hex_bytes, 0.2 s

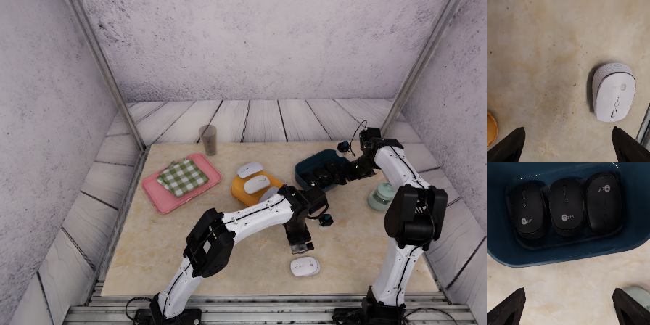R 386 763 587, -14 95 28, 94 4 35, 85. L 172 797 358, 21 98 0, 18 -3 -98, 85. Camera 885, -1 75 66, 100 1 0

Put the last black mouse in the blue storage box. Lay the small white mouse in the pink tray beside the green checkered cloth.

6A38307637B17EF8D60008329348847F77DC867010
